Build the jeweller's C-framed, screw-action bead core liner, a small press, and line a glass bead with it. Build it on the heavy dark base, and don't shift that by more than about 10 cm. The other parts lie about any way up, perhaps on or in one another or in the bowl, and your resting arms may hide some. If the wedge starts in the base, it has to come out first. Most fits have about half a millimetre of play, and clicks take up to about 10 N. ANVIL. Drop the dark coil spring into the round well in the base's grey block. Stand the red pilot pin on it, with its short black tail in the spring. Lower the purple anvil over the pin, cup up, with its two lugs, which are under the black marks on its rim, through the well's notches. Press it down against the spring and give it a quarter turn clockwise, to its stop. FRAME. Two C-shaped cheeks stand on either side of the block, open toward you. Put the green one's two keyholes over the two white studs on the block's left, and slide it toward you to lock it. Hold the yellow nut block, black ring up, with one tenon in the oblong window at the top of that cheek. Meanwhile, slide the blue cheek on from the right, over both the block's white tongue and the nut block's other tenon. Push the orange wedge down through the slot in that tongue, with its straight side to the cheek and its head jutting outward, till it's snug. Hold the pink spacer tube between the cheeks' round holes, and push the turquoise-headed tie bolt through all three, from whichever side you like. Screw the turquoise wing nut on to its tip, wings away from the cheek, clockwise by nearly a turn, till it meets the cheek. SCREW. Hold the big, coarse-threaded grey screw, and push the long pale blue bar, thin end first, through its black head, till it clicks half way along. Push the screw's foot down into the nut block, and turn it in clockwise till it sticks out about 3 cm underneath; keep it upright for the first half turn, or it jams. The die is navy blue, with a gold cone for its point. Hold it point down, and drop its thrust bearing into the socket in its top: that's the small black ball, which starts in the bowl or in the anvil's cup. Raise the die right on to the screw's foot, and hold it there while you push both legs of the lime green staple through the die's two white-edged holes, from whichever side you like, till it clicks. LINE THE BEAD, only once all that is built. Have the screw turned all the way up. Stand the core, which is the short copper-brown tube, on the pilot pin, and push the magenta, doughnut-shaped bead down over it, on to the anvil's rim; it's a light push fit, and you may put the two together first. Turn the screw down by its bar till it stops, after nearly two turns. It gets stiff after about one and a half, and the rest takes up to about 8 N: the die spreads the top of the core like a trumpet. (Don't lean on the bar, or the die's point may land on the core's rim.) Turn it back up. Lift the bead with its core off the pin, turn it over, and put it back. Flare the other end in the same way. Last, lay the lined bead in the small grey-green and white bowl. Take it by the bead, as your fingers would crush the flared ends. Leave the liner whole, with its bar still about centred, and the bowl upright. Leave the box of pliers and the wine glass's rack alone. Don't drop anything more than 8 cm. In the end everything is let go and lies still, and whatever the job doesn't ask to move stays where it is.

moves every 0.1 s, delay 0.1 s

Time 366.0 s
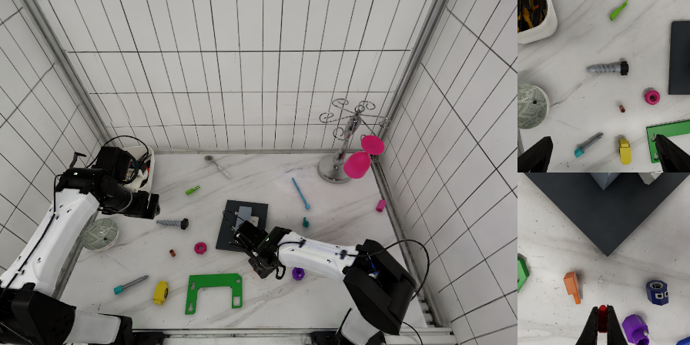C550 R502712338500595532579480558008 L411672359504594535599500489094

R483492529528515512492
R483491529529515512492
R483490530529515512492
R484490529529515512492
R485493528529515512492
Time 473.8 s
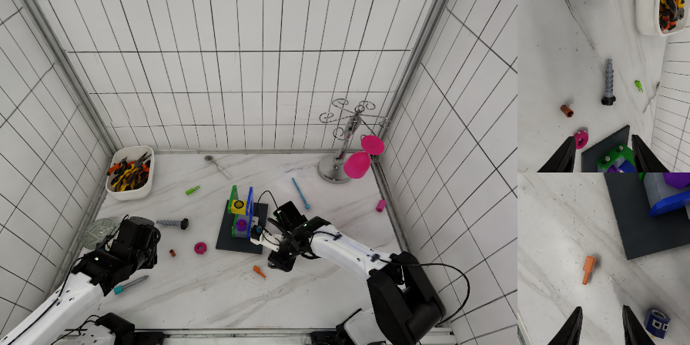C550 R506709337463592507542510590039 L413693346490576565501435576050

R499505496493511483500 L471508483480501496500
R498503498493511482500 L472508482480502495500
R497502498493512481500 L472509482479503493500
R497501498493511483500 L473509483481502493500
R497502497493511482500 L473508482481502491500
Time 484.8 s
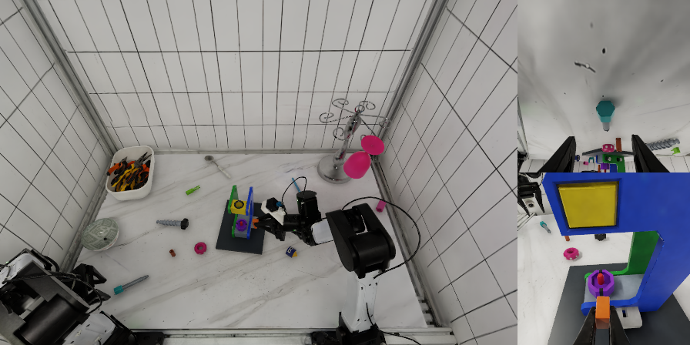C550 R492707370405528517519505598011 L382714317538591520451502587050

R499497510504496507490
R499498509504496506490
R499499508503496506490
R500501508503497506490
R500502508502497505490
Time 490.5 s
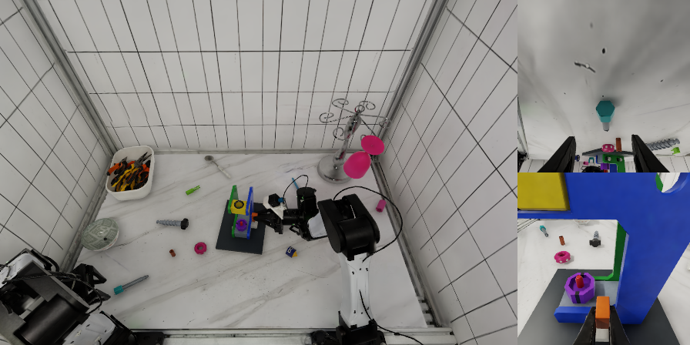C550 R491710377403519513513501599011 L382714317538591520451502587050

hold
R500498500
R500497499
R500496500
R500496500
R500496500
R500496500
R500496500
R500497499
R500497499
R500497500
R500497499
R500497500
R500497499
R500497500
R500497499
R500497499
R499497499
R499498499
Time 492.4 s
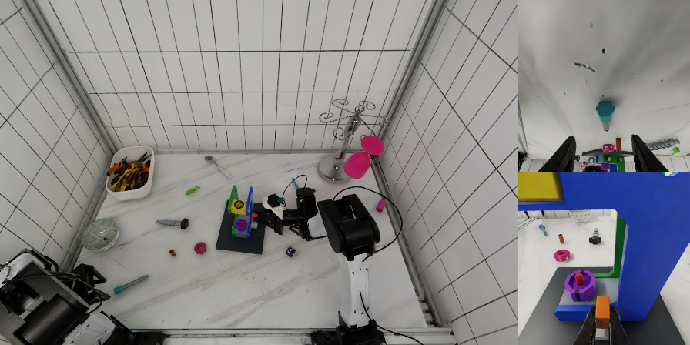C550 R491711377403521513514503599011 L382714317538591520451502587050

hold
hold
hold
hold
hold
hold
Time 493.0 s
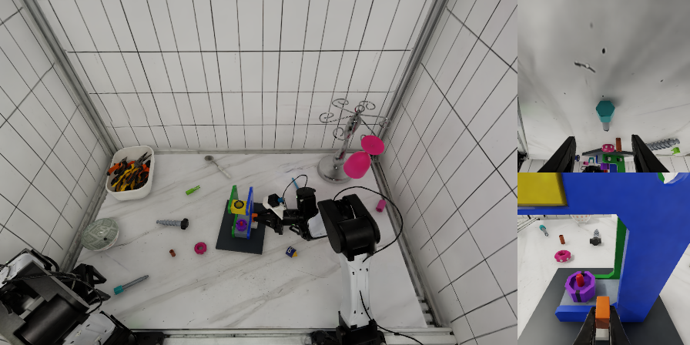C550 R491711377403520513514502599011 L382714317538591520451502587050

hold
R500503500
R500506500
R500508500
R500511500
R500515501498501499490
R501518504498503498490
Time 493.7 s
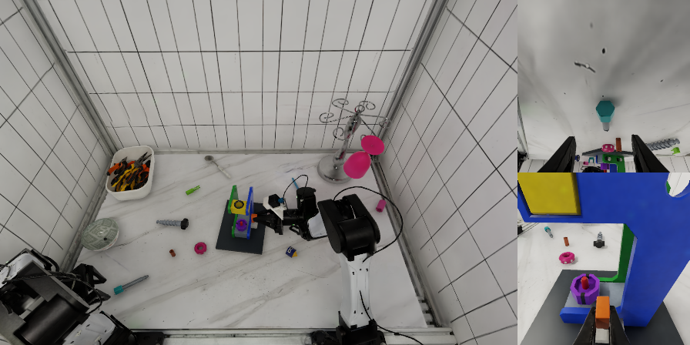C550 R491710375402518510510501599011 L382714317538591520451502587050

R501519505498504497490
R502518506498505497490
R502517507498505497490
R501517507498505497490
R502517507498505497490
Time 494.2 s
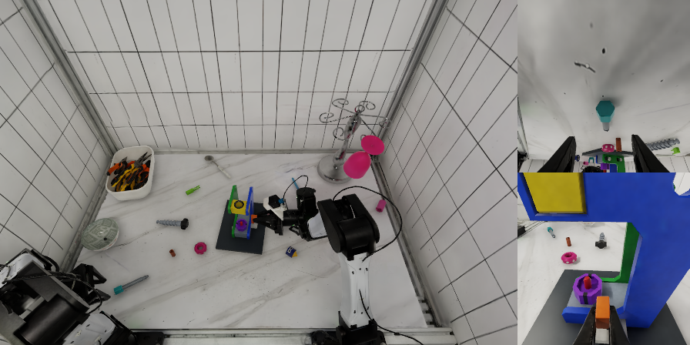C550 R491710375402517509509501600011 L382714317538591520451502587050

R502515507498505497490
R500500500500500500490
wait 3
R503501506498505499490
R505501512497508498490
R505505511496509498490
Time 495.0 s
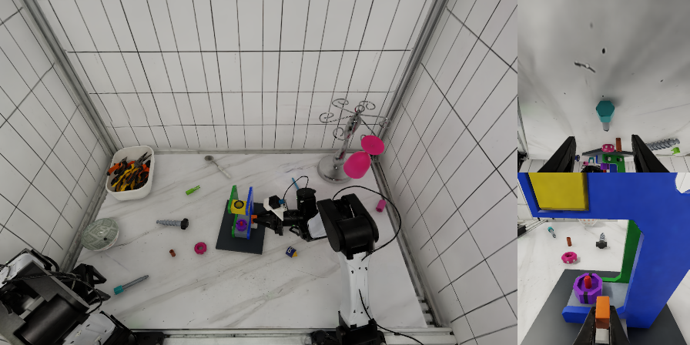C550 R491710375402517508508501600011 L382714317538591520451502587050

R505508510496509497490
R506513508496508497490
R506519506495508496490
R504519500494505497490
R501519495493503497490
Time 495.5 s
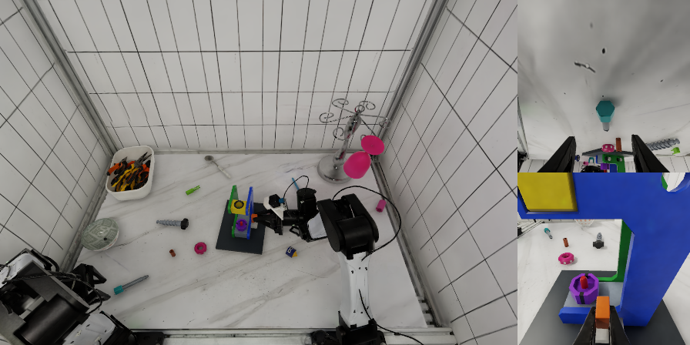C550 R491710376402517511511502599011 L382714317538591520451502587050

R500518496493503497490
R499518497493503497490
R502518504494505496490
R504518509496508496490
R504518509496508495490
R506518508495508496490
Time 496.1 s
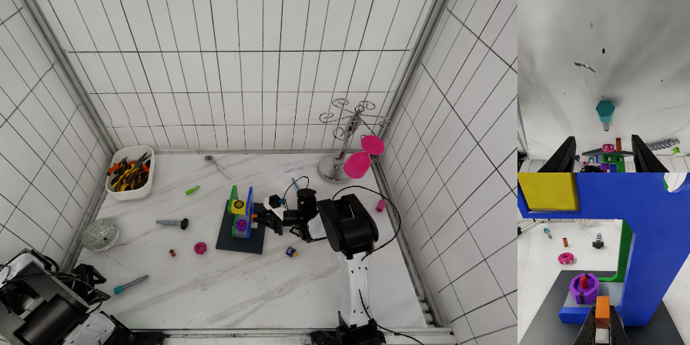C550 R491710376402517511512501599011 L382714317538591520451502587050

R507519507494507496490
R504512505496505497490
R500505502498501499490
R499505502
R501506503498502499490
R501506503498502499490
R501506503498502499490
R501506503498502499490
R501506503498502499490
R501506503498502499490
R501506503498502499490
R501505503498502499490
R501505502498502499490
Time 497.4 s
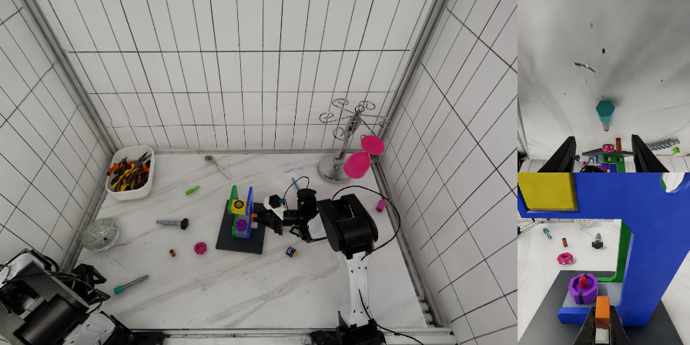C550 R491710376402516511512501599011 L382714317537591520451502587050

R501505502
R501505502
R501503502
R501499502498502498490
R501497502498502498490
R501497502498502498490
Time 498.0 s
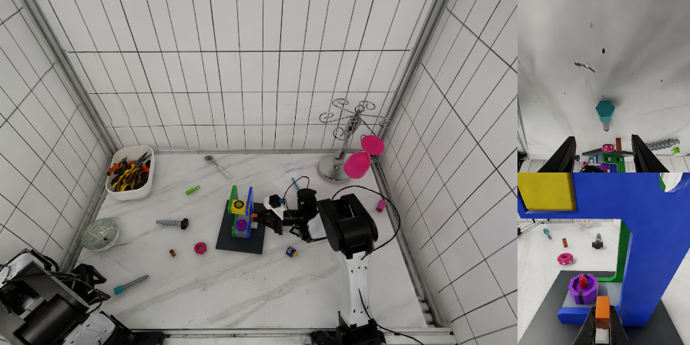C550 R491710376402516511512502599011 L382714317537591520451502587050

R501497502
R501497502
R501497502
R501497502
R501496502
R501496502
R501497502
R501497502
R501498502
R501500502
R501501501
hold
hold
R501501501
R501501501
hold
hold
hold
R501500502
hold
R501500501
R501501501
hold
R501501501
hold
hold
hold
hold
R501501501
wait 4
R501501501
hold
R501501501
R501501501
R501501501
R501501501
hold
R501501501
R501501501
R501501501
R501501501
R501504501
R501507501
R501509501
R501512501
R501515501
R501517501
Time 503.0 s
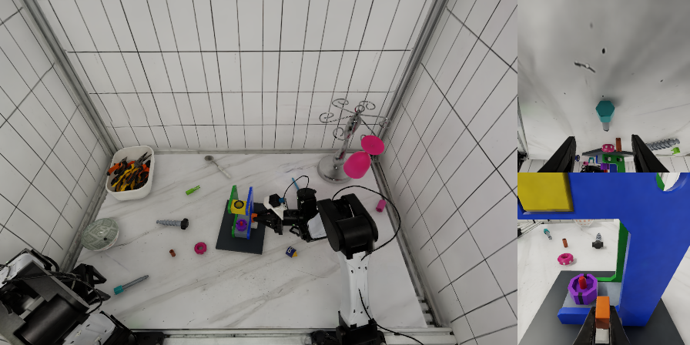C550 R491710376402516511512503599011 L382714317537591520451502587050

R501517501498502498490
R501517501497503498490
R501516502497503497490
R501516502497503497490
R501517502496503497490
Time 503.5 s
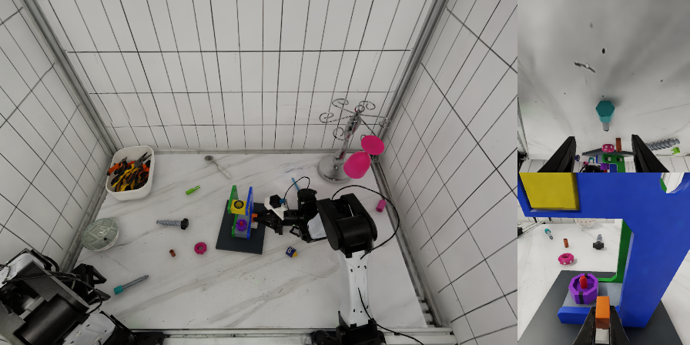C550 R491710376402515510510501599011 L382714317537591520451502587050

R501516502497503497490
R501516502497503497490
R501516502497503497490
R501508500496503498490
R501501498495502498490
R502505498494503497490
R502509498493503497490
R503514497492504497490
R504519497491504496490
R502519494491503496490
R499519492492502497490
R501518497493504496490
R502518502495506496490
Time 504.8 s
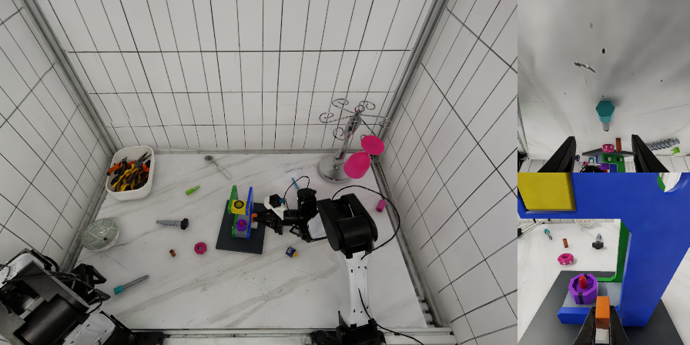C550 R491710376402516511511502599011 L382714317537591520451502587050

R505518505495507495490
R507519508495509495490
R506520504493507495490
R505521499492505496490
R504521498492505496490
R502513500495504497490
R501505501498502499490
R501506501498502498490
R501506501498502498490
R501506501498502498490
R501506501498502498490
R501506501498502498490
R501506501498502498490
R501506501498502498490
R501506501498502498490
R501504501498502498490
R501499501498502498490
R501497501498502498490
R501497501498502498490
R501497501
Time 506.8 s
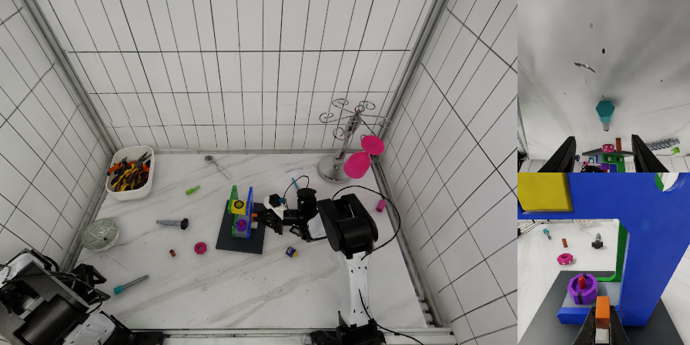C550 R491710376402517511512503599011 L382714317537591520451501587050

R501497500
R501497500
R501497500
R500498500
hold
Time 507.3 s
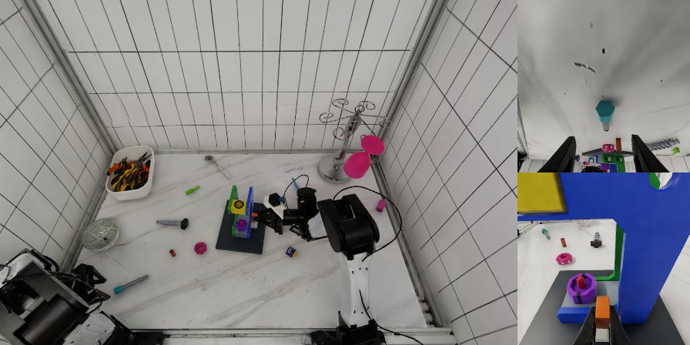C550 R491710376402518512513505599011 L382714317537591520451501587050

hold
hold
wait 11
R500500500501499499490
R500501500501499498490
hold
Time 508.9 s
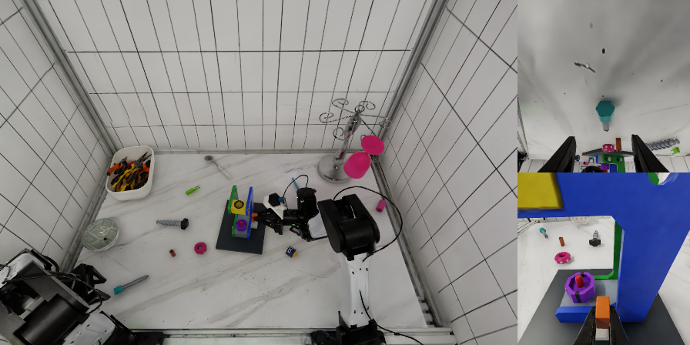C550 R491711377403519513515504599011 L382714317537591520451501587050

hold
hold
hold
hold
hold
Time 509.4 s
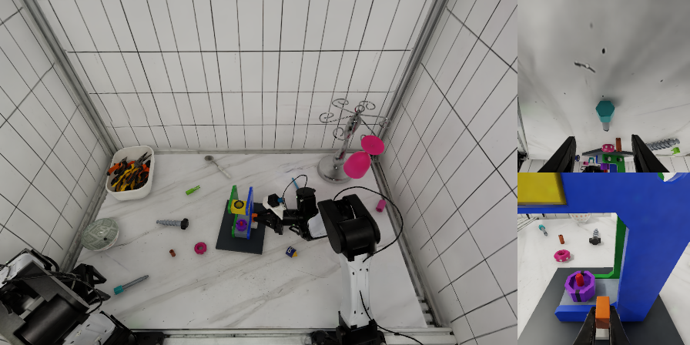C550 R491711377403521513514503599011 L382714317537591520451501587050

R500498500
R500498500
R500497500
R500498500
R500498500
R500497500
R499498499
R499498499
R499498499
R500498500
R500498500
R500498500
R499498499
R499498499
R500498500
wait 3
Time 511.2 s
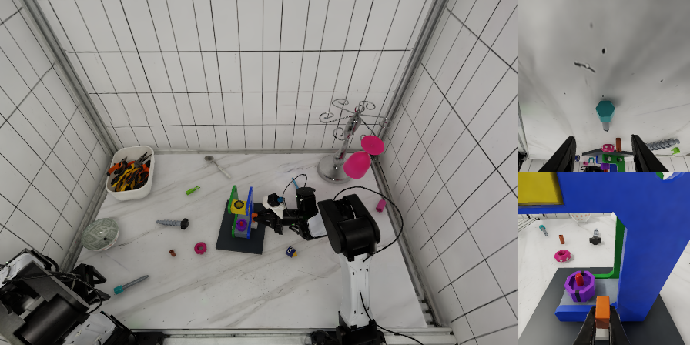C550 R491711377403521513514504599011 L382714317537591520451501587050

hold
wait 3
R500503500
R500505500
R500508500
R500512500
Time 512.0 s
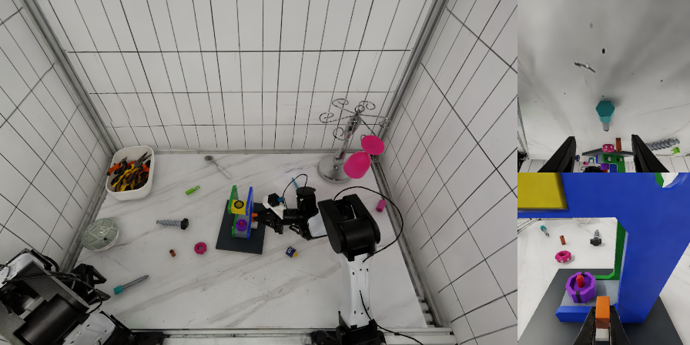C550 R491710376403520512513503599011 L382714317537591520451501587050

R500515501
R501520502498502498490
R501519503498503498490
R501517503497503498490
R502518503497504497490
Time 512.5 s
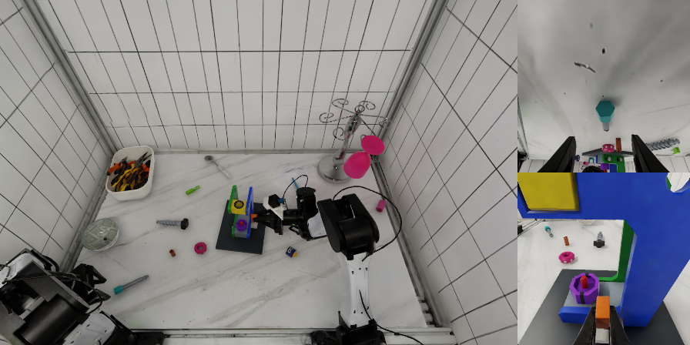C550 R491710376402518510510501599011 L382714317537591520451501587050

R502517504497504497490
R502518504497504497490
R501517504496504497490
R501517504496504497490
R501517503496504497490
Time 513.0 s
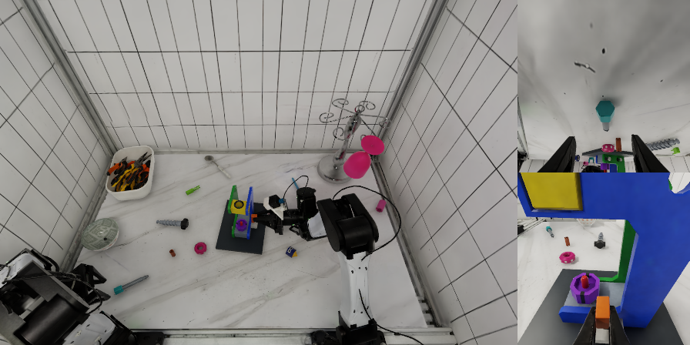C550 R491710376402517509509500600011 L382714317537591520451501587050

R501517503496504497490
R501517503495505496490
R501517503495505496490
R501517503495505496490
R502508503494505497490
R503500503494506499490
R503504503493506498490
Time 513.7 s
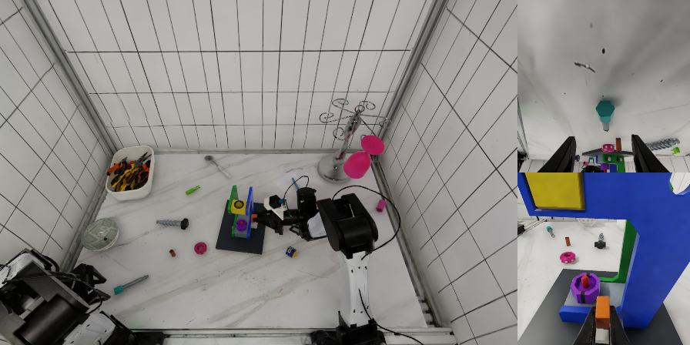C550 R491710376402516509509500600011 L382714317537591520451501587050

R504508502493506498490
R504514501493506497490
R505519500493507496490
R502519496493505496490
R500518493492503497490
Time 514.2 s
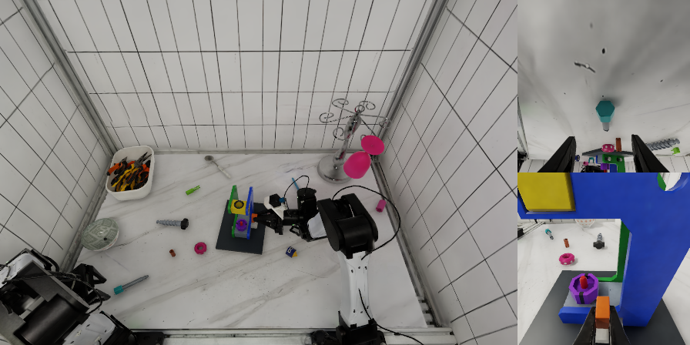C550 R491710376402516510511503599011 L382714317537591520451501587050

R500518496493503496490
R500517499494504496490
R503518505495507495490
R506518509496509495490
R506518509496509495490
R505519505494507495490
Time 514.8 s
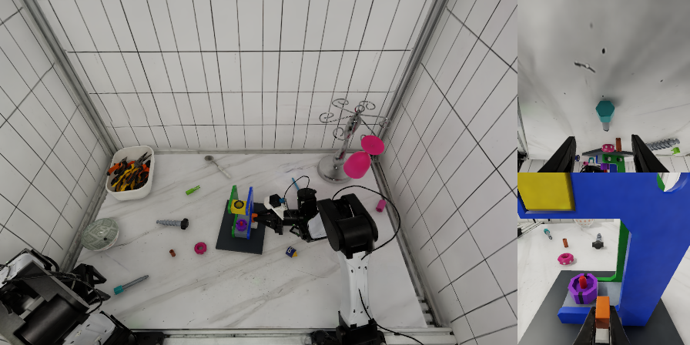C550 R491710376402516511512502599011 L382714317537591520451501587050

R505519500493505496490
R501504499498501499490
R498493497502498501490
R498494498
R500494499
R500494499
R500494499
R500494499
R500494499
R500494499
R500494499
R500495499
R500495499
R500495499
R500495499
R500495499
R500496499
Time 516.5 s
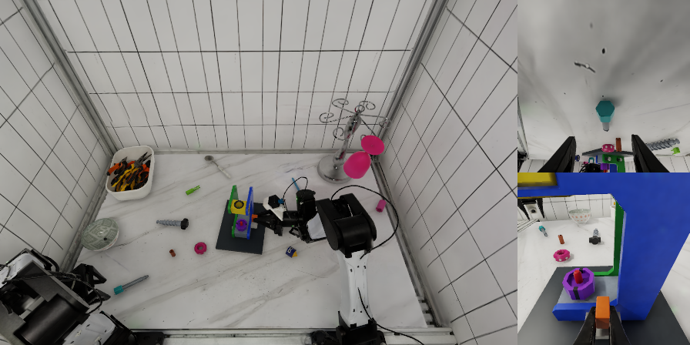C550 R491713377403519513514504599011 L382714317537591520451501587050

R500498499
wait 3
R500503499
R500506499500500499490
R500506499
R501510499499500498490
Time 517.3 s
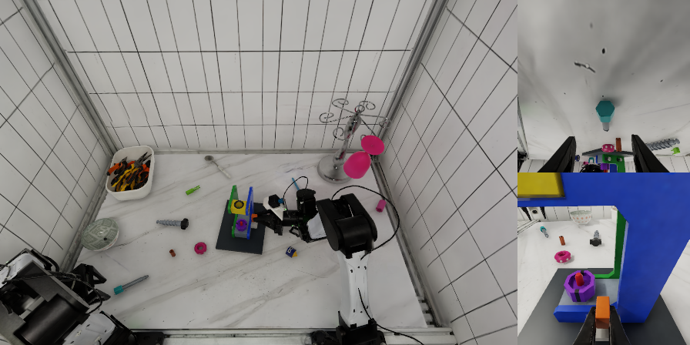C550 R491712377402518513513503599011 L382714317537591520451501587050

R501513500498500497490
R501513500498500497490
R501512500497500498490
R501511500496501498490
R500510500496501498490
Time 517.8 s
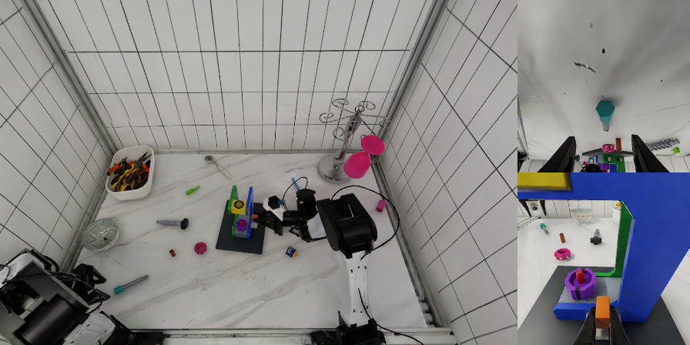C550 R491712376403519512513500599011 L382714317537591520451501587050

R500510500496501498490
R501510500496501498490
R501509501496501499490
R501509500496501499490
R500509500497501499490
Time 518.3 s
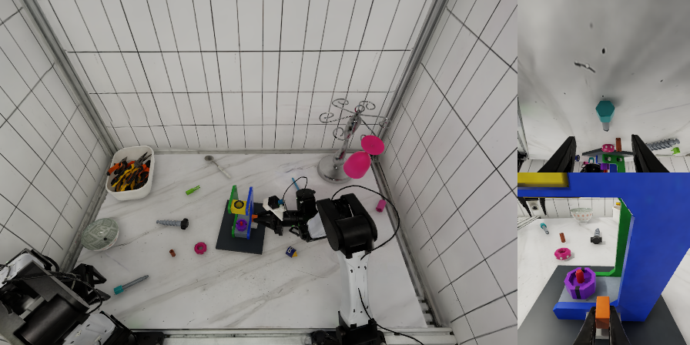C550 R491713376403519512512501599011 L382714317537591520451501587050

R500508500497501499490
R500508500
R501507500
R501506500
R501504500
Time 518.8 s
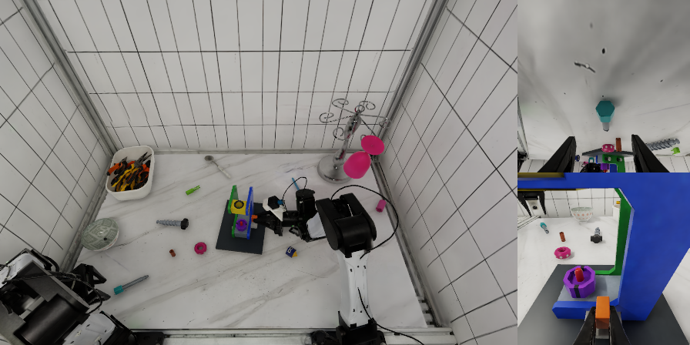C550 R491714377403519512512502599011 L382714317537591520451501587050

R501504500
R501503499
R500503499
R500502499
R500502499
hold
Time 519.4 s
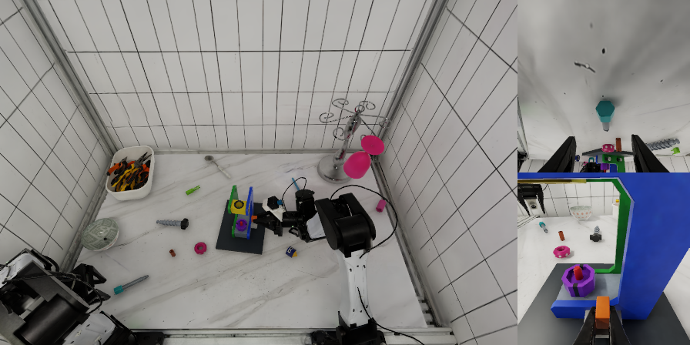C550 R491714377403520512513503599011 L382714317537591520451501587050

hold
R501504499498501499490
R501508498497502498490
R503516497495503497490
R504522497493504496490
R505527496492505495490
R504526495491504495490
R505530495489505494490
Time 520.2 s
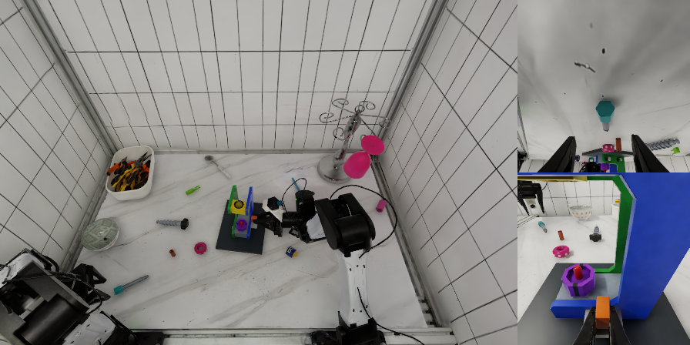C550 R491715377403520513513502599011 L382714317537591520451501587050

R506533495488506493490
R507536494487506492490
R507539494486507492490
R508541493485508491490
R508544493484508491490
R509545493484508490490
R509544494484508490490
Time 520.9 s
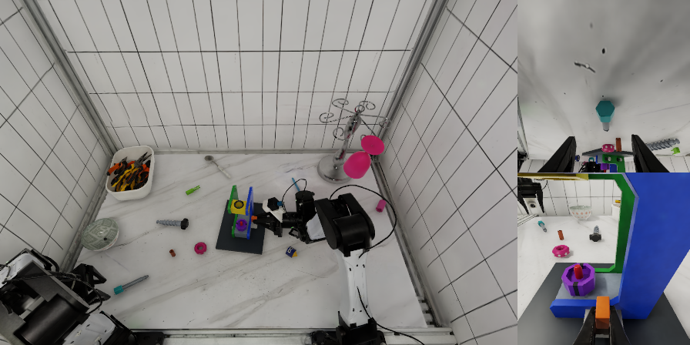C550 R491715376403519513513501599011 L382714317537591520451501587050

R509544494483508490490
R508544494483508490490
R508544493483508490490
R508545493483508490490
R509545493483508490490
R509544493483508490490
R509544493483508490490
R509544493483508490490
R509544493483508490490
R504532494488505493490
R500519496493503496490
R499509497496501498490
R498499500500499500490
R498500500500499500524
R499500500500500499524
R499500501500500499519
R498497503
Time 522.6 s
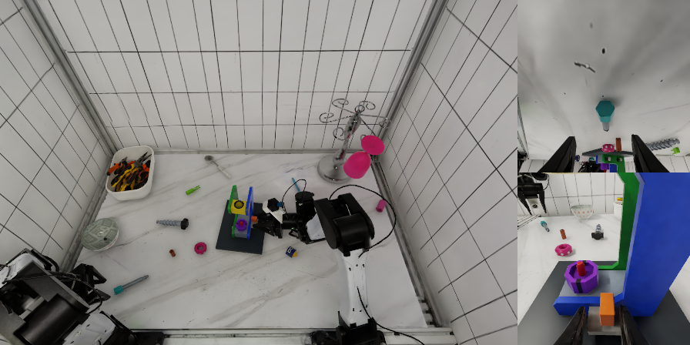C550 R491716375403520511512504599034 L382714317537591520451501587050

R498496504
R498496504503501500500
R513493502503501500500
R528490500
R525491498
R534480493498505498500
R536466487498507498500
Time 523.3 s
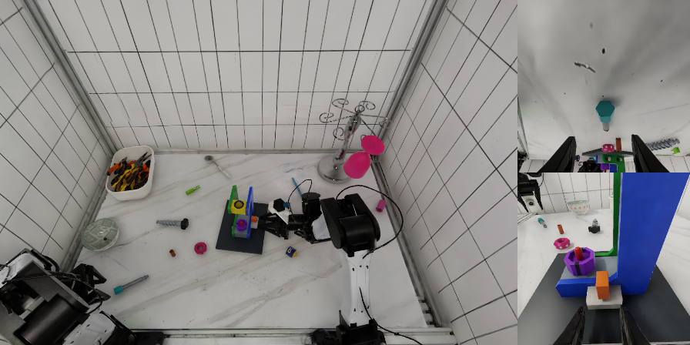C550 R498718375404524514517509598034 L382714317537591520451501587050

R540450483497511497518
R543446486497515496518
R542456488493517495509
R540467488490517495500
R529480492491513496500
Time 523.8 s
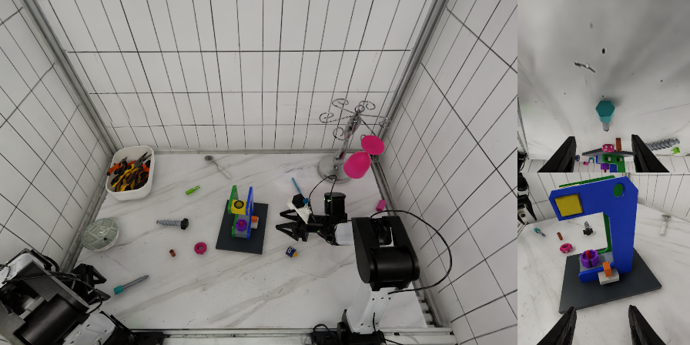C550 R513703368410531529535516592052 L382714317537591520451501587050

R530485494490513496500
R533486496488515495500
R541483499488518495500
R543479502489519494500
R543480506490519494500
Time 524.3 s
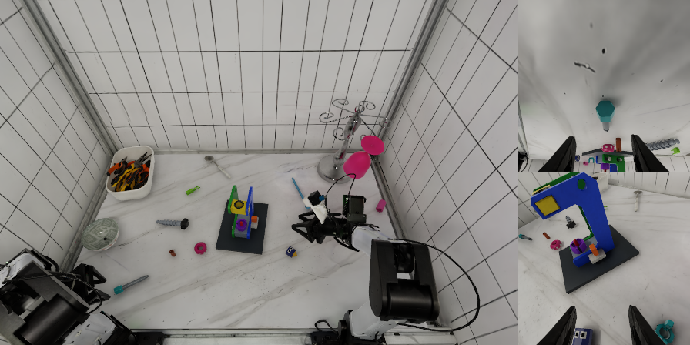C550 R527700365420545540556529578052 L382714317537591520451501587050

R543482508489519493500
R543485509489520493500
R544485511490520493500
R544485512490520493500
R545484513491520492500
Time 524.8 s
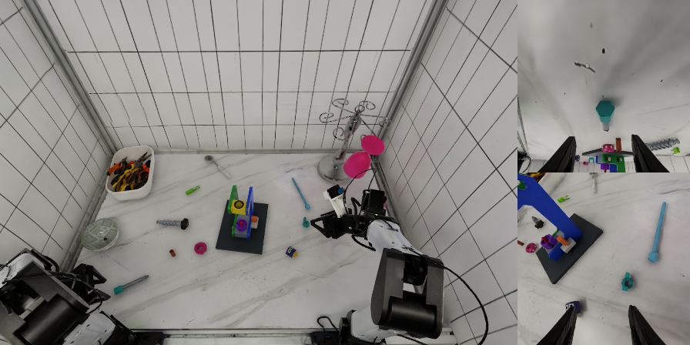C550 R544699366437562547576537554052 L382714317537591520451501587050

R546485513491521492500
R546489513490521492500
R547491513489521493500
R547492514489521493500
R548492514489522492500
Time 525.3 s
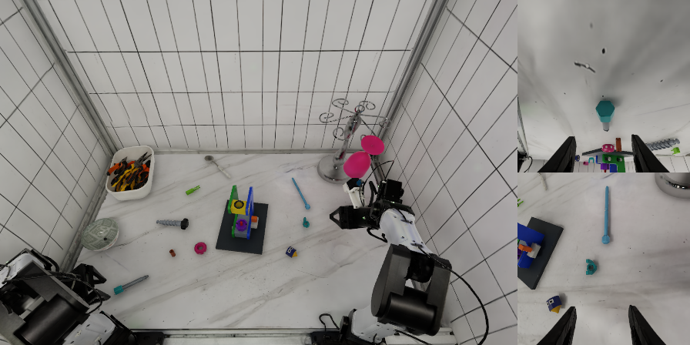C550 R560698369457576548590535525052 L382714317537591520451501587050

R548492515489522492500
R549493516489522492500
R549495517490522492500
R549497519490522491500
R549499520490522491500
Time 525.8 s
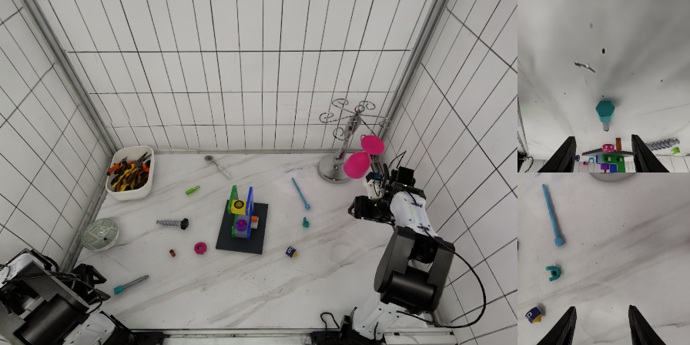C550 R577699373477589540596528494052 L382714317537591520451501587050

R549501524490522491500
R548503525491522491500
R538501520494517493500
R535503521495516493500
R534504523496516494500
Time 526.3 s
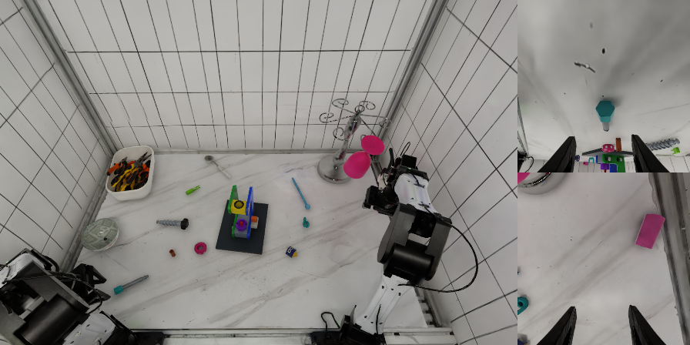C550 R591704380493596526594515468052 L382714317537591520451501587050

R534506527497515494500
R527502521499512495500
R523500518500510495500
R522497517500509496500
R522497520501509496500
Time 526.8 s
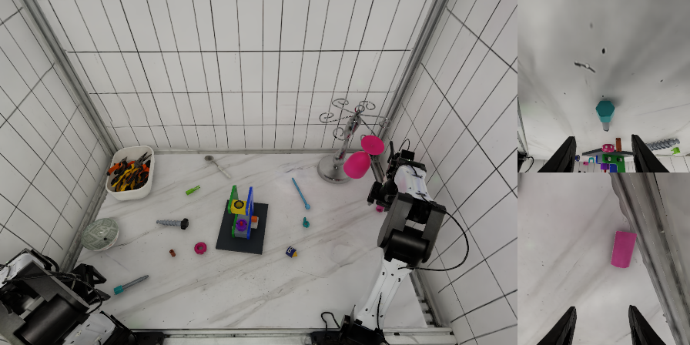C550 R599709386501599516589506455052 L382714317537591520451501587050

R520499518502508496500
R517498514502507497500
R515496513502506497500
R515495515503506497500
R515496514503505497500
